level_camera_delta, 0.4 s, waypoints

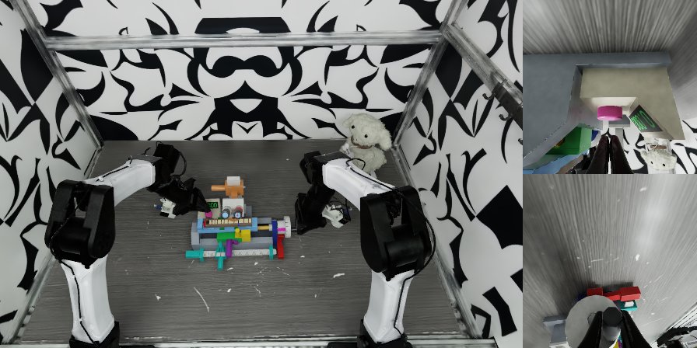R 110 779 449, -27 95 -14, 5 -14 -99, 16. L -168 787 521, 64 77 0, 0 0 100, 0. Camera 861, 0 77 64, 100 0 0

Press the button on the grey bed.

R497504531512501501495 L500500500500500500500
